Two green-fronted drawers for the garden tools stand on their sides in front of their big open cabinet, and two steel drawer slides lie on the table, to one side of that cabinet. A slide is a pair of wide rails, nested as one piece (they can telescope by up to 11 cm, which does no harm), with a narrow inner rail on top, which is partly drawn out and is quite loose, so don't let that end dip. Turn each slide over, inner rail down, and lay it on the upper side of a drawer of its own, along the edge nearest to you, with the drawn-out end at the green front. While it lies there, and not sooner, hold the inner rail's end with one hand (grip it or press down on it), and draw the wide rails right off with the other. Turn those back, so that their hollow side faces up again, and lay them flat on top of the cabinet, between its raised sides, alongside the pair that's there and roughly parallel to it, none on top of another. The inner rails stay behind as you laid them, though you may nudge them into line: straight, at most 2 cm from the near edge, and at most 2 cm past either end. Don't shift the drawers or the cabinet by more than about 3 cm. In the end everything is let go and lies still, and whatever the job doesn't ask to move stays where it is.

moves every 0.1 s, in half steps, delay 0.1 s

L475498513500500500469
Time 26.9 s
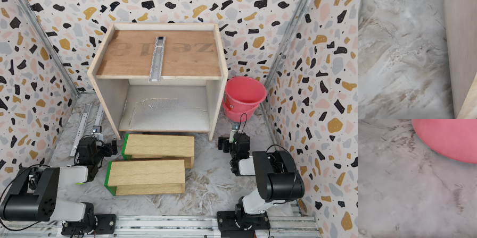C551 R564703385508546588599490496091 L410701379499547588600503500092

L452496524500500500469
L425492561492500499482
L418482595488504498500
L430484628478506497500
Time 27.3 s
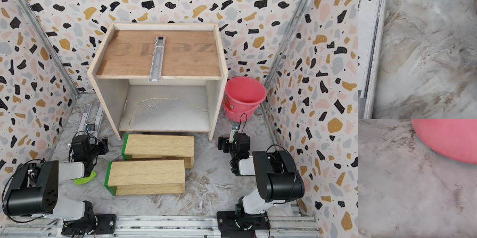C551 R564703385508546588599490496091 L400701384495550586600502505061

L445502633465506497500
L460536626453504495500
L464564614448504493500
L473574575452502492500
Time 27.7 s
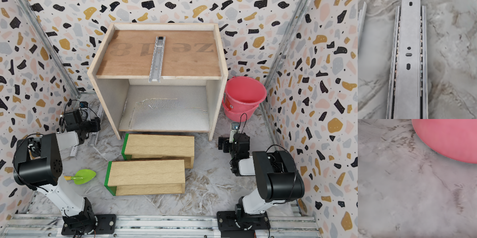C551 R564703385508546588599490496091 L388698410494559581600501506061

L482572542458502494500
L492550506470500496500
L497526497482500498500
L498512493490500499500
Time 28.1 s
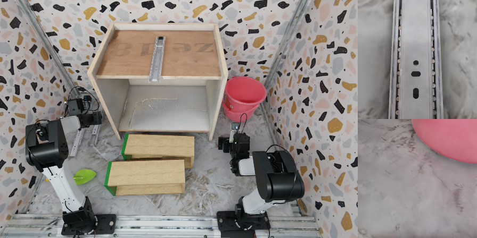C551 R564703385508546588599490496091 L386707419497572569600499505061

L496506499
L495500503
L494498504
L496500505
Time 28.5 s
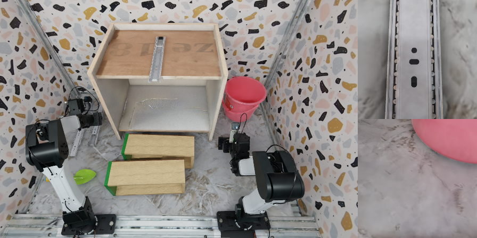C551 R564703385508546588599490496091 L386708418497574567600499505061

L497502503
L498504499
hold
hold
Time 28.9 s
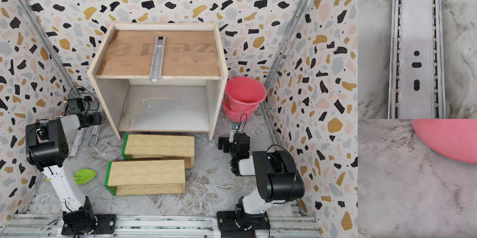C551 R564703385508546588599490496091 L385708418497575566600499505061

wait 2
L500504506502500501500
L499508510504502501500
L499506510
L499506515
L498502518508502501500
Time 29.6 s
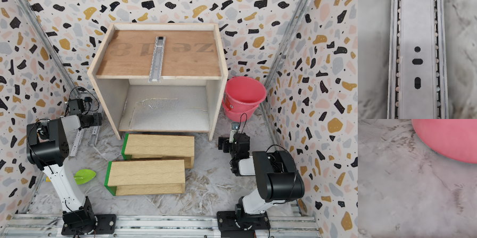C551 R564703385508546588599490496091 L385710418497575566600499505061

L500498519508502501500
L500502519508502501500
L500502519508502501500
L502500520508502501500
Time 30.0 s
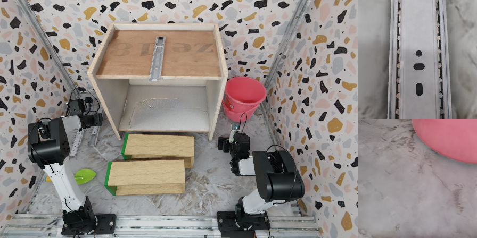C551 R564703385508546588599490496091 L385712420497575566600500505061

L502502520508502501500
L501502522508502501500
L502500520506502500500
L504500520506502500500
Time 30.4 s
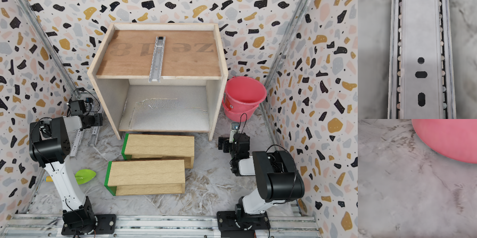C551 R564703385508546588599490496091 L384713421497574567600500505061

L504502520506502500500
L504502518506502500500
L504506518
L505506516
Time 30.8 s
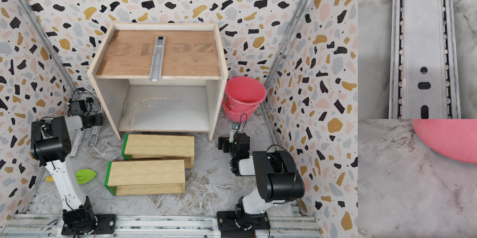C551 R564703385508546588599490496091 L384715423497574568600500505061

L503502516
L504504514
L505508510
L506508508
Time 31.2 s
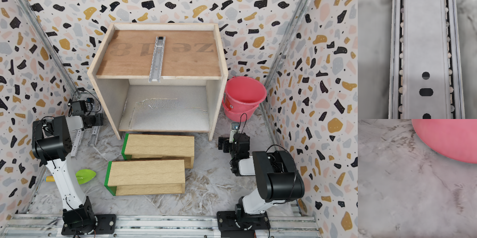C551 R564703385508546588599490496091 L384716424497573568600500505061

L504514506
L506520502
L506522500
L500500500500500500500
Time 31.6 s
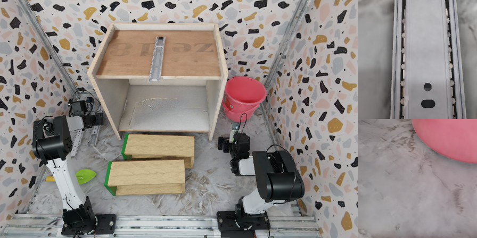C551 R564703385508546588599490496091 L384716426496571570600500505061

L500500500
hold
L504502499
L504502499
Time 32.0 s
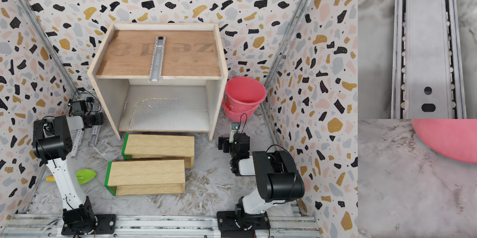C551 R564703385508546588599490496091 L384716426497571570600500505061

L504502499
hold
hold
L508500501502500501460
L515500501502500501460
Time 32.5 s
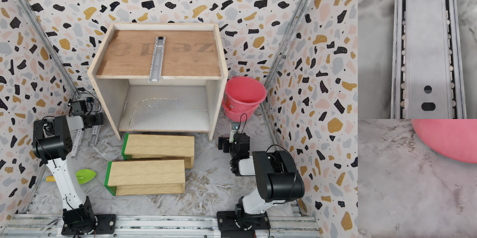C551 R564703385508546588599490496091 L384716426497571570600500504052

L511502499502500501460
L511502499502500501461
L511466510510500501461
L510430520518500502461
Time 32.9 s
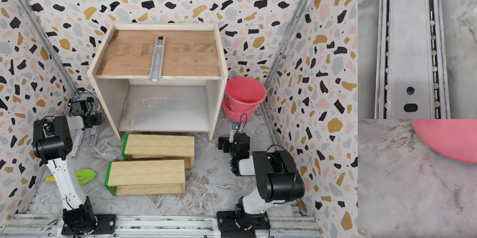C551 R564703385508546588599490496091 L384716426496571570600501505040

L510406508516502501490
L508382494515502501490
L509356480516502501490
L507338473521502501490
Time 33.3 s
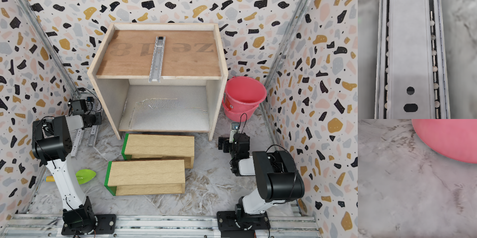C551 R564703385508546588599490496091 L384713424496573568600501505040

L506370470518500502490
L504416468511500499490
L505454479507500498490
L504472487
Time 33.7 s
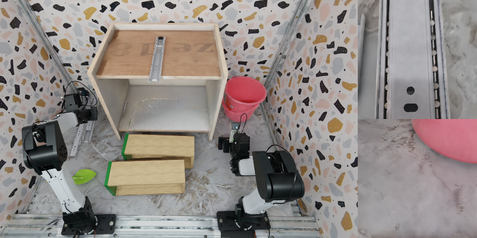C551 R564703385508546588599490496091 L385699420496571571600502505040

L505464497509502499490
L503454505515500501490
L501450509516500501490
L501450509516500501490
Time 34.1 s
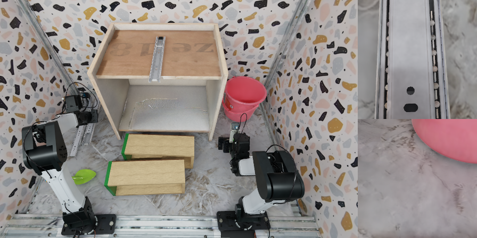C551 R564703385508546588599490496091 L386701417496573568600501504040

L500452513515502501490
L500466513513502500490
L501486509506502500490
L501498504
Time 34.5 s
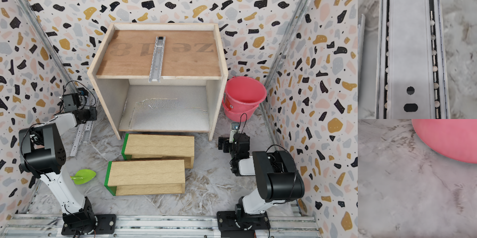C551 R564703385508546588599490496091 L386695418496569572600501504040

hold
L500504500
L499504502
L499504502
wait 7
R501490492500500500489 L505496485499490491490
R501480485500500500489 L510490470497482482490
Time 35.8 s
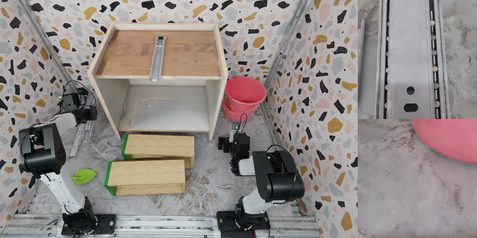C551 R564703385508547588599490496089 L386694419497568573600501504040

R499448466502500501494 L528468429498468468490
R496424448501498503500 L541446391498456455490
R481418437498494512500 L552422363503446448490
R467432434491490520500 L559412362510442446490
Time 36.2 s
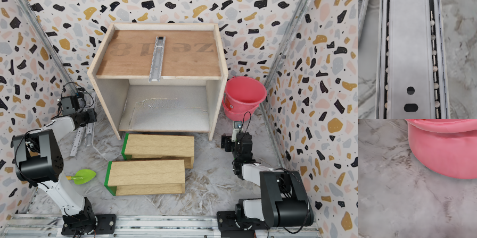C551 R565694382508543590599491495081 L388692411496570572598489515040

R438462446486480535500 L558420359511440447490
R418468460486474548500 L553436355510438446490
R398470472489466559500 L546446355510438446490
R386462481492462569500 L544450356513438449490
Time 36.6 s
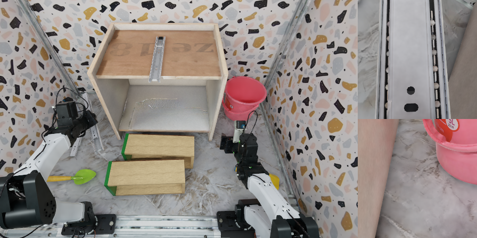C551 R557682373494541591600506504081 L400671389494561579584460537040

R377452484492460573500 L544456363517444449490
R375440483493458578500 L544464369521450450490
R374432479491456577500 L543476379526462448490
R377426478489454577500 L544484388528470448490
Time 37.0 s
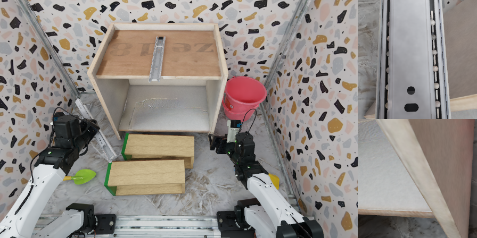C551 R542679371467540586592534519081 L411658370493551586565437542040

R378418474486452573500 L548494400531482445490
R381412471485450571500 L553496410535490444490
R386410464482448568500 L563500432532496443490
R389412459478446564500 L572494450532500443490
